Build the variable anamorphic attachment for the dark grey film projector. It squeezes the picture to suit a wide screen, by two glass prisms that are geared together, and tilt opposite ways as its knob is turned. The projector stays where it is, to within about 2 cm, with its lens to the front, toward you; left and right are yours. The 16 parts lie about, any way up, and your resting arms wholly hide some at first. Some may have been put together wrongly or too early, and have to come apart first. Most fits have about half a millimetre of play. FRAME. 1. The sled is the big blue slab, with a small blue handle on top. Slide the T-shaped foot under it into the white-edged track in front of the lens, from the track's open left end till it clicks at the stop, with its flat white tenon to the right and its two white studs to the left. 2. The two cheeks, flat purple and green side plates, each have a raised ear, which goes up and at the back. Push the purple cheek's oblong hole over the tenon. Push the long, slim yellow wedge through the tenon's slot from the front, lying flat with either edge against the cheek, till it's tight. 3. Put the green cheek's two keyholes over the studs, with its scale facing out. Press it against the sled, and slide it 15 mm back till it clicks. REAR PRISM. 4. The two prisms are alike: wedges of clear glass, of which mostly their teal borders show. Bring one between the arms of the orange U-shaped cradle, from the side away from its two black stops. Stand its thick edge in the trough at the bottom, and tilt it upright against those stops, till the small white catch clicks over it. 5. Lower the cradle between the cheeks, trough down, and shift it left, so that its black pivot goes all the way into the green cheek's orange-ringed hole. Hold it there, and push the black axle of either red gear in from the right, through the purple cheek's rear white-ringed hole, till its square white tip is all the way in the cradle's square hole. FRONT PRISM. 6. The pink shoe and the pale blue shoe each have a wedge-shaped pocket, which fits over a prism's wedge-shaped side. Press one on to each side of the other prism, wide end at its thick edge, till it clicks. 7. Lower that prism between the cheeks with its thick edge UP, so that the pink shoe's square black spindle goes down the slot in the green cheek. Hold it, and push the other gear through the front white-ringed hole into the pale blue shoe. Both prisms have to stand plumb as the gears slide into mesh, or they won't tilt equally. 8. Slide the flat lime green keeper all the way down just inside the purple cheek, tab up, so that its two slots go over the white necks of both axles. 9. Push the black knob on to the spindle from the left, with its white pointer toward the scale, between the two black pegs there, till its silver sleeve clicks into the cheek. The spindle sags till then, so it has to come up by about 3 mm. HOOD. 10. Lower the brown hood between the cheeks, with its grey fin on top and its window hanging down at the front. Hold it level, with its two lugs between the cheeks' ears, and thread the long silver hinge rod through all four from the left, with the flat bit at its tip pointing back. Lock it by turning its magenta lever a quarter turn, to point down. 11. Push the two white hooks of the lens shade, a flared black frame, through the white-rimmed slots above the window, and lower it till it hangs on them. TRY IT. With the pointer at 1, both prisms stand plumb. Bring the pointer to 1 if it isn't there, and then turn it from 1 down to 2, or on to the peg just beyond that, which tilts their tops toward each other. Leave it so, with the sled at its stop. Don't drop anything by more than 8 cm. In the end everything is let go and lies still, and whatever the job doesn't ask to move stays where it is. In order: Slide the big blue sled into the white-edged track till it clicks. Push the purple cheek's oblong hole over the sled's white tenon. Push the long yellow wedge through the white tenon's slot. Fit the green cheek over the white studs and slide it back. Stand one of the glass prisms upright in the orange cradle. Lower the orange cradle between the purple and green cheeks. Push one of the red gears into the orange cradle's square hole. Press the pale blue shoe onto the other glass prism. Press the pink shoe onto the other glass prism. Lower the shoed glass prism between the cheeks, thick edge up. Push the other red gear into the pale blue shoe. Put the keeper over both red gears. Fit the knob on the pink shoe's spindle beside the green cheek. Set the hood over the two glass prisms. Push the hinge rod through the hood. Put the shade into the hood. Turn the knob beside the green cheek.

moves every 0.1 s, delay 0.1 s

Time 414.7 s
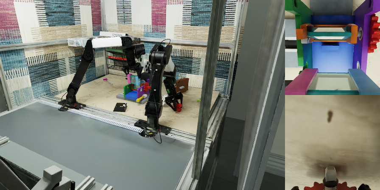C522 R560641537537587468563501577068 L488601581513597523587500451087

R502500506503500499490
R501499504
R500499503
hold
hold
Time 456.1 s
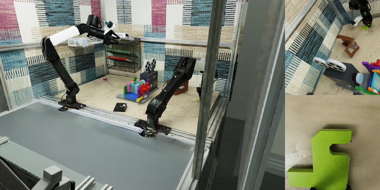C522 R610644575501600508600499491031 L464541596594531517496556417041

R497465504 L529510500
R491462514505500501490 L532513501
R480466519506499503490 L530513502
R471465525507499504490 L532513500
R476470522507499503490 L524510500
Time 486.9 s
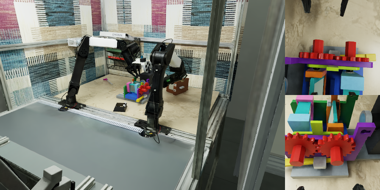C522 R524611575428550548553495585057 L494601584549584479457503410032

R516454481499503489500 L452514514500482511500
R514453480500503489500 L452516515500481511500
R511451478500504488471 L452515517501481510517
R509450477500504487471 L454512519502480509517
R507451476499505487484 L454514520502481509509
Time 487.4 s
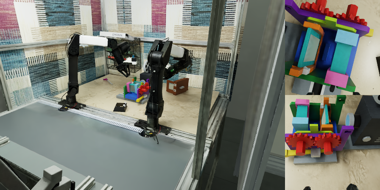C522 R532596571439559552557487581036 L477601587545588488475499403044

R502455480500507487500 L454516522501481510500
R498461484500508487500 L453518523501481510500
R495464488500510488500 L452518523500481510500
R497473493500508491500 L464516515500487509500
R495475503503509493500 L464515514500487508500
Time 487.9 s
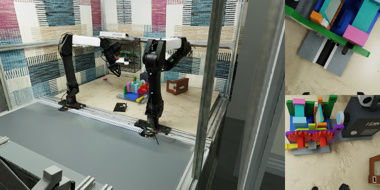C522 R534582566453567557561478576028 L460603595542591499497500400048

R494477511506511494500 L462517515500487509500
R491474517509513494500 L453519519499484510500
R495478513509511495500 L464516515499488508500
R497475515510512497500 L463516511499488508500
R497473517512513499500 L459517510498488509500
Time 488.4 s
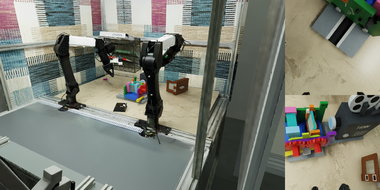C522 R529576568463567564568473568028 L448605601537593505513500401048

R492469520514513500500 L451518512498485510500
R495471515513511499500 L462515509498489509500
R496466514515511500500 L462517504497489509500
R495464513516511502500 L458518503497488509500
R491462514517511503500 L449521503496485510500
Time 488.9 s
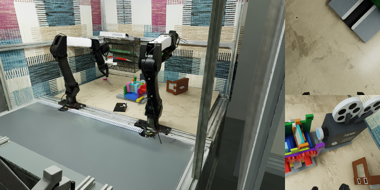C522 R526571573470561574576469557028 L435607605532594509528500404048

R489456512519511505500 L446519501496484511500
R490452511520511506500 L447520498496484511500
R491453510520511507500 L449520495495485511500
R489452508521510508500 L449522492494485510500
R487452506521509509500 L449522491493484510500
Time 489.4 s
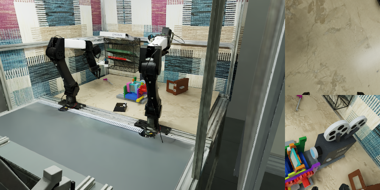C522 R520562577474547584584469544028 L417611607524596513549500413048

R488454504521509509500 L453521490493486510500
R486455502522509510500 L454522492493486510500
R484457500522509512500 L453523493493485510500
R486459499521508511500 L457522493493487509500
R484465497521508512500 L456522495492487509500
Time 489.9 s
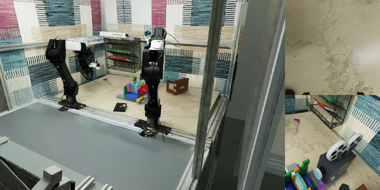C522 R512556578474532591591475535028 L400616607515598513568500427048

R481472494522509513500 L456522497492487508500
R479478492521509514500 L455524498492487508500
R482478490521510515500 L455526498491488507500
R488475488521511516500 L455526499491489507500
R491475486521511517500 L457525500492490506500
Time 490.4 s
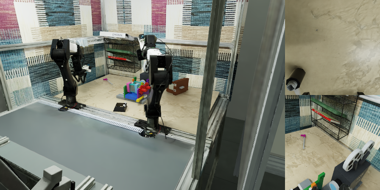C522 R499559575473519595594485529028 L384621608507599510582500443048

R498471488519510514500 L468522498493493505500
R506467493516509511500 L473520495493495505500
R511464496514508508500 L475518493493496504500
R510467496513506506500 L475518491493495503500
R507471495511504504500 L478518490493496503500
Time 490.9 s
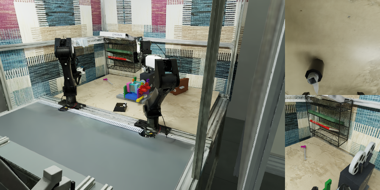C522 R496560573479508597597493522028 L372625609503600507588501453048

R505473495510503503500 L483517489493497503500
R504475495510502503500 L486516489493498502500
R504477495509502503500 L488515489493498502500
R503483497506501502500 L488515489493498502500
R501492498503500501500 L488515489493498502500
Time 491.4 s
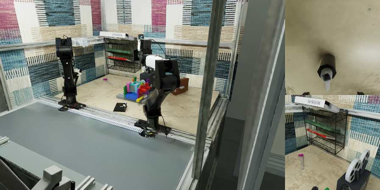C522 R498554572481500598598494519028 L367627609501600507591502458048

R500498500 L488515488492497501500
L491514488493498501500
L495513489493499501500
L497511490494500501500
L497511489493500501500
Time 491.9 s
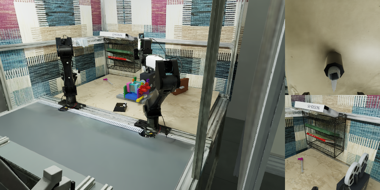C522 R498553572481498598598494518028 L364628609501600506592502460048

L498511489493500501500
L498511489493500501500
L498510490494500501500
L499506493496500501500
L499502497
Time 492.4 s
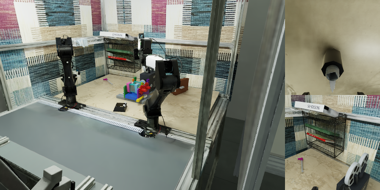C522 R498553572481498598598494518028 L364631607500600501592500460048

hold
hold
hold
hold
L502503504500494499500
L504507508501488499500
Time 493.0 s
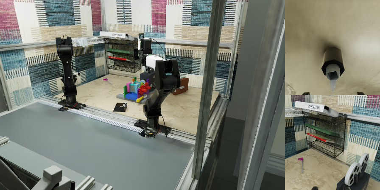C522 R498553572481498598598494519028 L364631606499600500592501460048

L506512511501483499500
L506514514502479499500
L506516512502483499500
L504515510502487500500
L503513508503491500500
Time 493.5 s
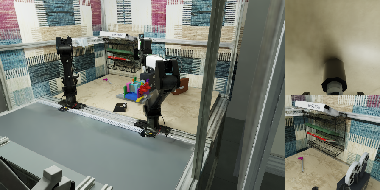C522 R498553572481499598598494519028 L364636608500600498597500477048

L503511508503494500500
L503510508503495500500
L503507507502497500500
L503507505502498499500
L502507504
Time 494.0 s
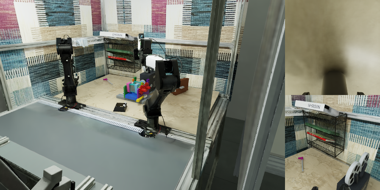C522 R498553572481499598598494519028 L365640610499600499599500483048

L503508503
L503506503
L503503504
L503501504
L503501503
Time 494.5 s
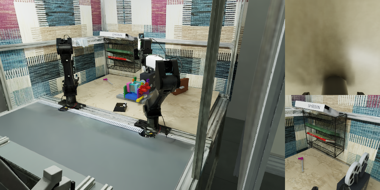C522 R498553572481498598598494519028 L365642610499600499599500483048

L503501503
L503501503
L503501502501499499462
L503501501500499500462
L502500500500500500480
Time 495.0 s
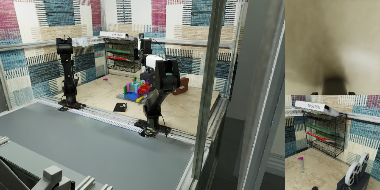C522 R498553572481498598598494519028 L365642610500600500599500484028

L501500500500500500487
L501500500500500500487
L501500500500500500487
hold
hold
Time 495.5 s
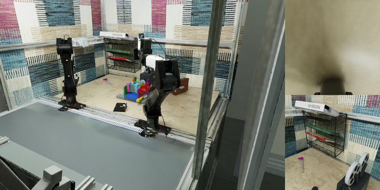C522 R498553572481498598598494519028 L365642610500600500599500485025

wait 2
R498498505497499504500 L502485498
R497497509494498508500 L503470496
R496497510494498509500 L502465497
R496500510493498510500 L505467486503499500490
R496503509492497511500 L510476471503499500490
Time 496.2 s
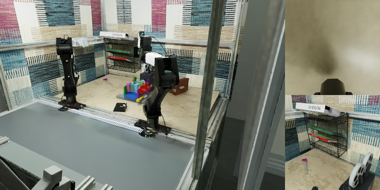C522 R497551574480501598598501520028 L366637610500600501599500484025

R496503511491497511500 L515483457
R495503512490497513500 L525486459505497499490
R493503513488496515500 L532487467509496498490
R495504509491497512500 L525490479508496498490
R496505508491498511500 L520484498508494496490
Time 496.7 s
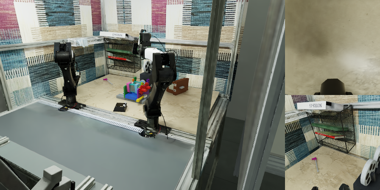C522 R495550579476508597596518522028 L375630598500599512599502484025

R496506507491498510500 L519479513507492495490
R496504509491498511500 L522473523510493495490
R497504507493499508500 L515474521510493496490
R497505506493499509500 L515471522511493495490
R497505507492499509500 L518469524511493494490
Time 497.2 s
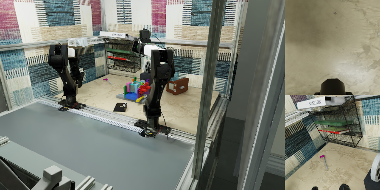C522 R493550583473513595592532521028 L384625601505598520599497487025

R496504509491499510500 L524463529513494493490
R498504507493499508500 L517469524511495494490
R499505503495499505500 L518470521510494493490
R500506500497499502500 L521468520510494492490
R500504500 L528462523511495490490
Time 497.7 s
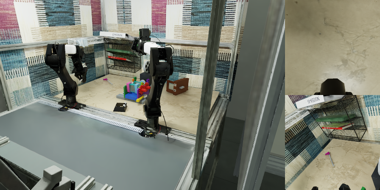C522 R492550585471518594589542519028 L392616608512595529599491491025

R500503500 L520468520510495492490
R500503501 L520468518510495491490
R500502500 L524466516509495490490
R500502501 L531459518510496488490
L523465517510496490490
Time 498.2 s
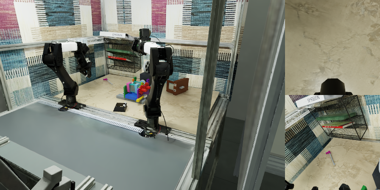C522 R492551585470518594588543520028 L403607612521591535598481491025

L522465514509496490490
L524464511508496488490
L532457511509497486490
L523464511508497489490
L524464509507497488490
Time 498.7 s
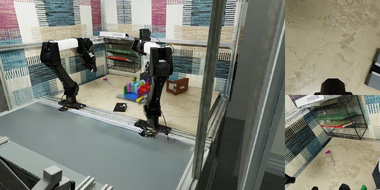C522 R492551585470519594588543520028 L414597613532586540595469491025

L525462507506497487490
L532455504507498485490
L524462506507497487490
L523462504506497487490
L524461502504497486490
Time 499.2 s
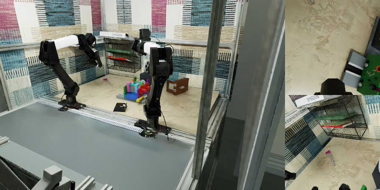C522 R492551585470519594588543520028 L424588612543580541590457490025

L531453499505499483490
L522460501505498486490
L521461499504498486490
L523459496503499485490
L529452492503500482490
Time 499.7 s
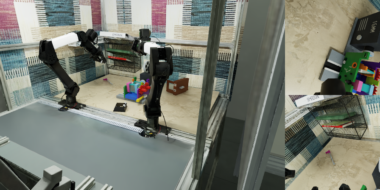C522 R492551585470519594588543519028 L433579609554574539583445491025

L521459497503499485490
L520459495502499485490
L521457493501499484490
L526451487500501482490
L519458492502500485490
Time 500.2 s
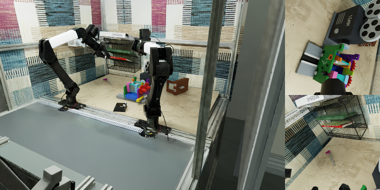C522 R492551585470519594588543519028 L442569603565567535574433491025

L519458493501500484490
L521457491499500484490
L526451486498502482490
L520456492500500484490
L523459495499500484490
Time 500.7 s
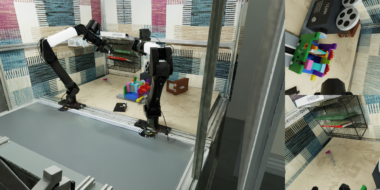C522 R492551585470519594588543519028 L451559596575560527564423492025

L529461496498500484490
L538458494497502483490
L543462500499501484490
L545467507500500485490
L546471512501499486490
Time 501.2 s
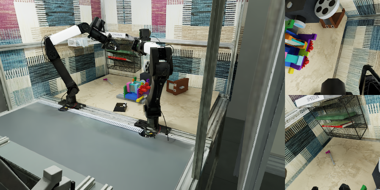C522 R492551585470519594588543519028 L464554591582554519555417497025

L545477517502498487490
L544480519504498487490
L541481520505498488490
L531478517506498489490
L526477515506498489490
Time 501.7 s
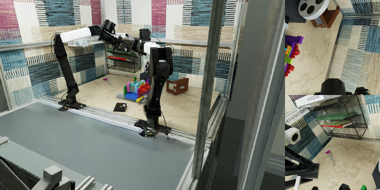C522 R492551585470519594588543519028 L481558595584552515553415500025

L522476513506498489490
L522476513506498489490
L521478513506497490490
L518478512506497490490
L514477511506497491490
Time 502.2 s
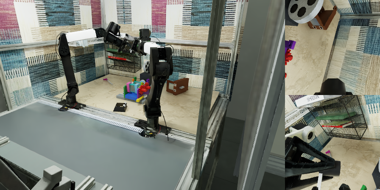C522 R492551585470519594588543519028 L488560597585551515551414500025

L512476512506497491490
L512477513506497491490
L513478513506497491490
L512477512506497492490
L510477511505497492490
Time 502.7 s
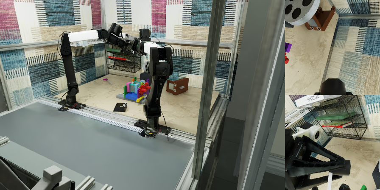C522 R492551585470519594588543519028 L492561598586549515550413500025

L507475510505498492490
L505475510506497492490
L504474509506498492490
L504474510506497492490
L504475509506498492490
L503478509505498493490
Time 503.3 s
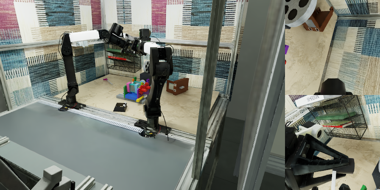C522 R492551585470519594588543519028 L493560599587548516548412500025

L502486507504498496490
L500493504502499498490
L500498502
L499501501
L499502500
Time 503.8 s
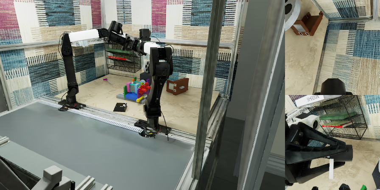C522 R492551585470519594588543519028 L494555600589542518543410497025

L499502500
L499502500
L499502500
L499502500
L499502500
L499502500
L499502500
R499500503494498499500 L499502500
R498500506488497498500 L499502500
R497500509483495496500 L499502500
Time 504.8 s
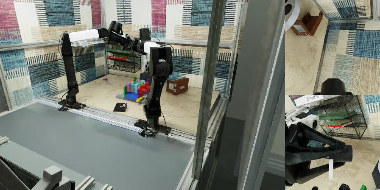C522 R492550586470520593588543519028 L494555600589542518543410497025

R495506506481494496500 L499502500
R496514501483494496500 L499502500
R495521498486495497500
R494521498489496498500 L500502500
R493516501492497498500
